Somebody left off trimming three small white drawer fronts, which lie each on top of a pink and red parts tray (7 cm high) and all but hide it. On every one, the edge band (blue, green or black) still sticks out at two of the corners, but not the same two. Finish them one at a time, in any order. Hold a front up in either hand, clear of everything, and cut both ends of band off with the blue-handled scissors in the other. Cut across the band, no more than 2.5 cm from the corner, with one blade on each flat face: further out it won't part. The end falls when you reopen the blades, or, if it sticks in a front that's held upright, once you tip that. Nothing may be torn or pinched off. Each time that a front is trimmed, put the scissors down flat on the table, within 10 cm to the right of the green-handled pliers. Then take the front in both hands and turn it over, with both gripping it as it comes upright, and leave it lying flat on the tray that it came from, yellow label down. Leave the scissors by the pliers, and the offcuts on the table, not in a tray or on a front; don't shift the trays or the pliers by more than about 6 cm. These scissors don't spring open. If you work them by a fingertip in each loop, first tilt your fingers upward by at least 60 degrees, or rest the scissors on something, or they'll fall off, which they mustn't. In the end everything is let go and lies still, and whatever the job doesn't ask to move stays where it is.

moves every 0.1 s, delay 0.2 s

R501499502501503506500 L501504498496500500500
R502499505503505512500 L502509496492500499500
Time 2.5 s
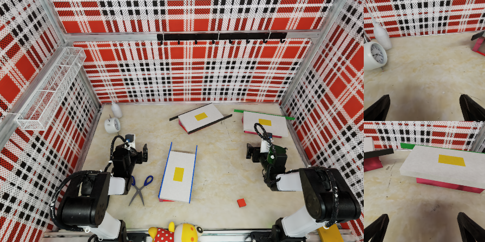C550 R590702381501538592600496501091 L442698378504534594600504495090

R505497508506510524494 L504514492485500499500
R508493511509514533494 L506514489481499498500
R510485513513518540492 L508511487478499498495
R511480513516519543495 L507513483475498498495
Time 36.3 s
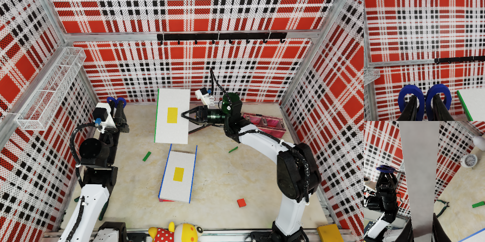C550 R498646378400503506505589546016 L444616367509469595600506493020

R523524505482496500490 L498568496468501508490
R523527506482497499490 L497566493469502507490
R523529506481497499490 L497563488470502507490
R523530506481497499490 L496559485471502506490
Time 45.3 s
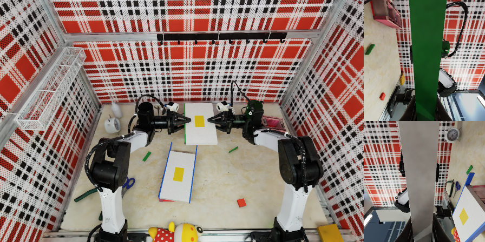C550 R525663384400501499501600499016 L506663384600501503501400502016

R499504500522500500490 L503502497523501500490
R499503500530500500490 L503501497532501500490
R499503500543500500490 L502501497544501500490
R499503500553500500490 L502501497554501500490
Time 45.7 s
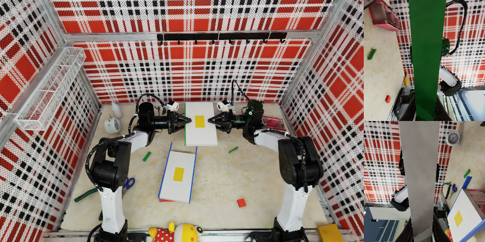C550 R526663384400501499501599511016 L507663384600501503501401489016

R499503500559500500490 L502502496560501500490
R499503500562500500490 L502502496563501501490
R499503499563500500490 L502502496564501501490
R499503499564500500490 L502503496564501501490
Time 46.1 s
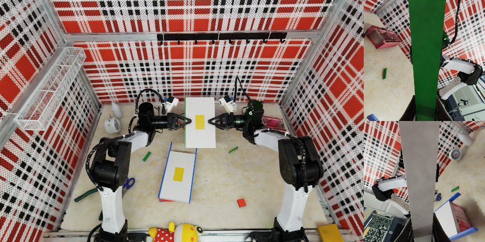C550 R526663384400500499500578563016 L507663384600500503502422437016

R499503499564500500490 L502503496564501501490
R499503499563500500490 L502504497564501501490
R499503499563500500490 L502504497564500501490
R498503499563500500490 L501504498564500501490
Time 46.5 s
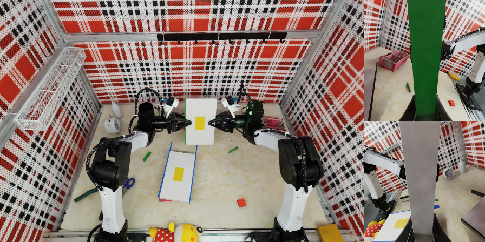C550 R526663384400500499499533594016 L507662384600500503503466406016

R498504499563500500490 L501504498564500501490
R498503499563500500490 L501504498564500501490
R498504499563500500490 L501504499564499501490
R498504499562500500490 L501504499563499501490
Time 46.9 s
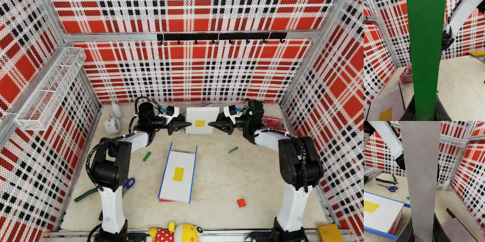C550 R526663384400500499499471596016 L507662384600500502502529404016

R498504499562500500490 L501504499563499501490
R498504499562500500490 L501504499563499501490
R497504498556500500490 L500504500557499501490
R497505498550500500490 L500504500550499501490
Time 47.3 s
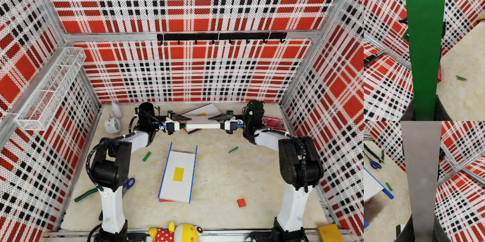C550 R526663385400500499500420559016 L507662384600499502502580441016

R497505498539500500490 L500504500539499501490
R497505499530500500490 L500504500531499500490
R497506498518500500490 L500504500519499500490
R497506499509500500490 L500504500510499500490
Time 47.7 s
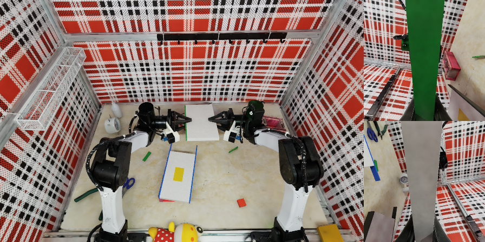C550 R526663385400500499500401514016 L507662383600499502501599486016

R497506499503500500490 L500504500504499500490
R497506499 L500504500
R497506499 L500504500
R497506499 L500504500
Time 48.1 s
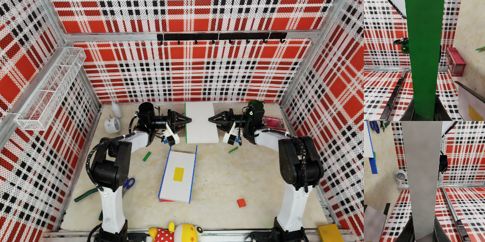C550 R526663385400500499500400501016 L507662384600499502501600499016

R497506498 L500504500
R498506498 L500504500
R498506498 L500504500
R498504499 L500503500
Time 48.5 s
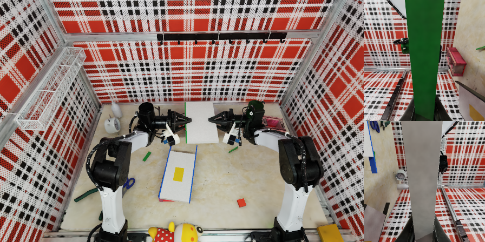C550 R526663385400500499500400500016 L507663383600499502501600500016

R498504499
R498503500
R498503500
R498502500
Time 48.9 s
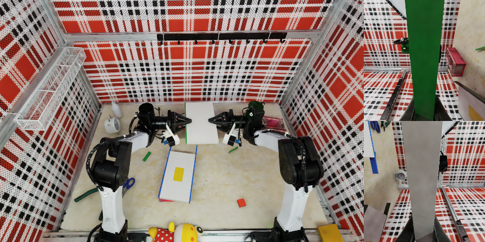C550 R526664384400500499500400500016 L507663383600499502501600500016

R498502500
R498502500
R498502500
R498501500 L500500501500500501540
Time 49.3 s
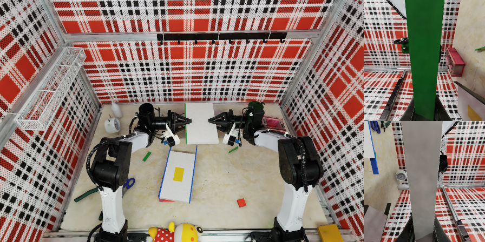C550 R526664384400500499500400501016 L507663383600499502501600499016

L500500501500500501540
L500500501500500501540
R506499504 L497498502500499500516
R509498505 L496497503501499500510
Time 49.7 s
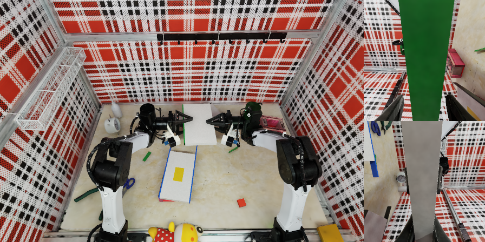C550 R523665383400500497500400502016 L508664382600499501501600498057

R509498506 L497497502
R507498504 L498497501
R503498502 L498497501
R500498500 L498496501
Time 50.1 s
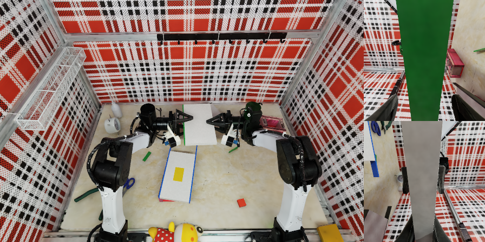C550 R524665384400500498500400502016 L508664383600500501500600498069

R499498499 L490496501501497500500
R499498499 L483496501501495500500
R499498499 L469497499500490500500
R500497500 L460497494499486500500
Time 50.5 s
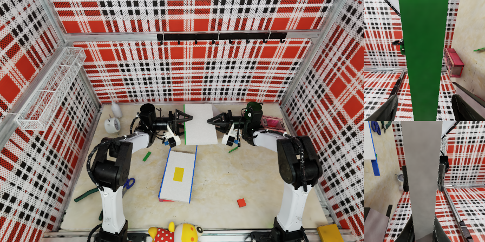C550 R525665384400500499500400503016 L507665384600500503500600498069

R504499502501503500490 L459498492494483500500
R508501505501506500490 L462499494491481500500
R516504511501512500490 L469505496483479501493
R524508514501517499490 L473514498474478501493
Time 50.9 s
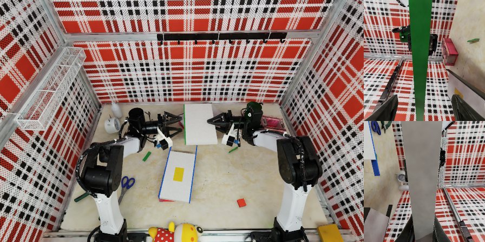C550 R525665384400500499500400503016 L495666383598502518500600493069

R534510518501524499490 L474521498468477501492
R539507521504528499490 L473526498465475500500
R542502521507531499490 L472531496463474500493
R543498522509532499490 L471533495462474500495
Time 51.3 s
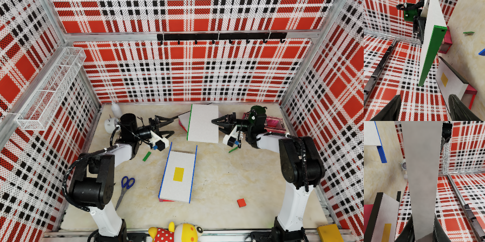C550 R532672390401503517499400510016 L487669382592509537502596472060

R544496521510533499490 L470534493463473500493
R545495521510533499490 L469535491463473500500
R547493520510534498490 L468537487463472501494
R549491520511534498490 L467537485464472501500
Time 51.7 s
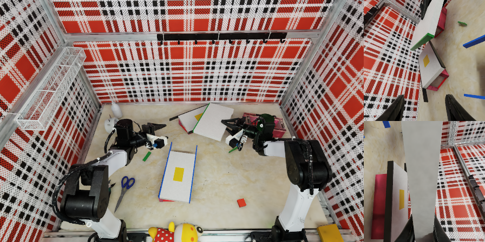C550 R546679396412507547499401513016 L479677380581526553512581443051

R551488518512534498490 L466538482465471501493
R553485517513534498490 L466539479465470501495
R555483514513534498490 L465538476466470501493
R556481513514534497490 L465537474466469501495
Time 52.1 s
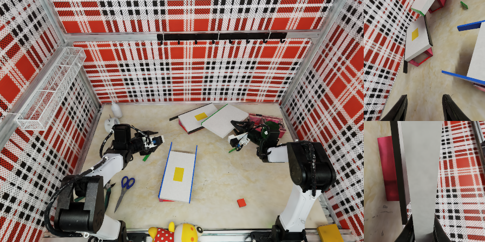C550 R560687402432513573499401517016 L469686377564547561529559425043

R557479511515534497490 L464536472467469501493
R558478509515534497490 L464536469468469502495
R559478507515535497490 L464534467469468502493
R560481505515535497490 L464532465470468503495
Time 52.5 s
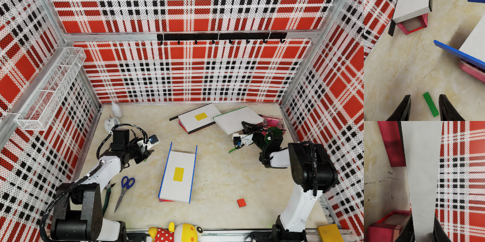C550 R575692405460517590500402518016 L460695371545567559551535421035

R557484502514534497490 L465529463471468504500
R555488500513532497490 L465528462471468505500
R548491498513528498490 L466525462472468506500
R542491497513524498490 L466522462473467506500
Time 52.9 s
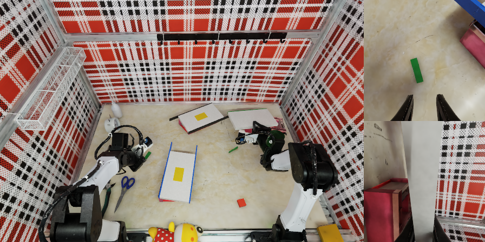C550 R591694407492517598500401517016 L450705361526585546572514432029

R532492497514518498490 L469519466475470506500
R524492497514513499490 L472519467476472506500
R517495497513509499490 L477517470479476506500
R513498496511507499490 L481514473482480506500
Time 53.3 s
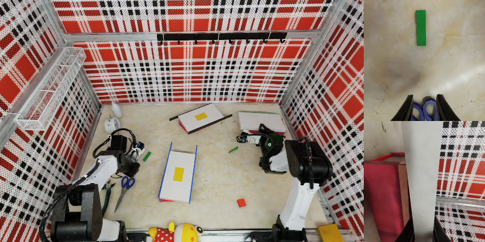C550 R601699407511515598500401516016 L441711351510596528589504454029

R511500496509506500490 L485510478486484505500
R510503496507505500490 L488507483489487504500
R510503496506505500490 L492505488493491502500
R510504496505505500490 L495503493495494501500
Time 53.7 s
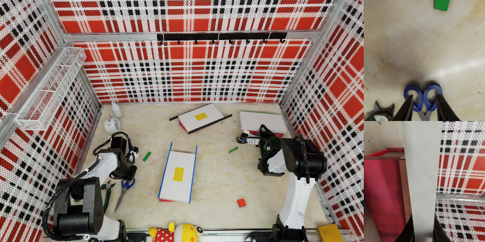C550 R602701407514509599500400510016 L436715344502599512595502470029

R509503496504505500490 L497502495497497501500
R509502496503505500490 L498502497497498501500
R510502497502505500490 L498502497
R509502497502505500490 L499502497
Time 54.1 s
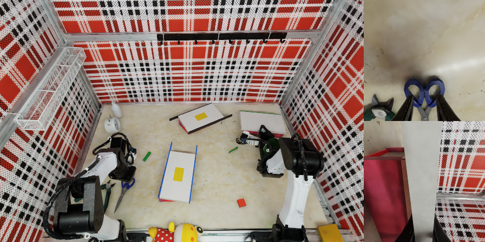C550 R602702407514507599500400507016 L435715342500600509597502475029

R509502497502505500490 L499502497
R510501497502505500490 L499501498
R508501497502504500490
R507501497501503500490
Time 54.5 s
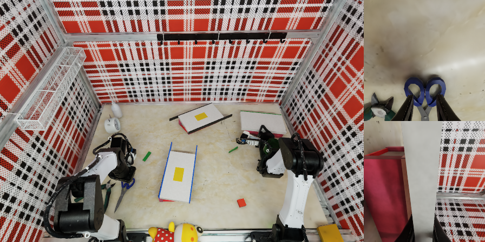C550 R603702407516506599500400506016 L434716341500600507597502476029

R505500498
R504500498
R501500499
hold
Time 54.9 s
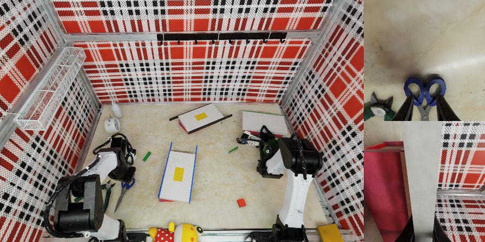C550 R604702406519505598501400505016 L434716341500600507597502476029

R497500499
R496500500
R496500500
R497500499
R497500499
R497500500
R497500500
R497500500
R498500500
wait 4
R498500500500499499514
R498500500500499499514
R498500500500499500513
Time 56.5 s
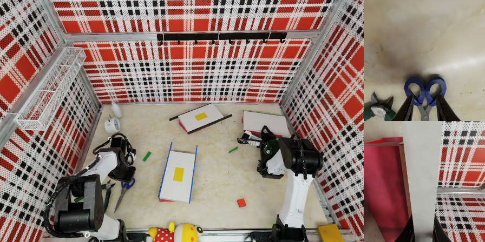C550 R605702406520505598501400505016 L434716341499600507597502476029

hold
hold
hold
R500500500500500500520
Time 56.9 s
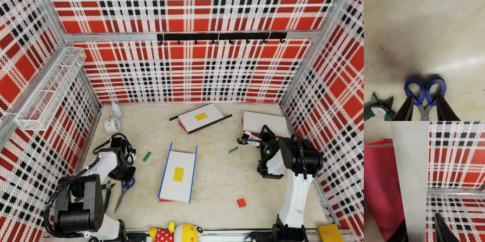C550 R605702406519505598500400505029 L434716341499600507597502476029

R500500500500500500520
R500500500500500500532
R500500500500500500522
R499500495500501506512
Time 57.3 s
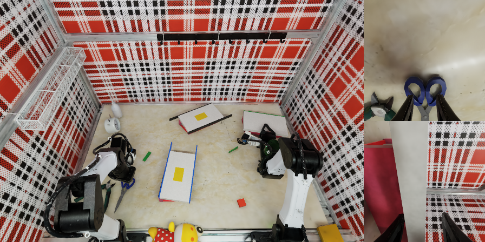C550 R605702406519504598500400505053 L434716341499600507597502476029

R498500489500501512500
R496500478500502523500
R496495471502504532500
R491490469503503538500
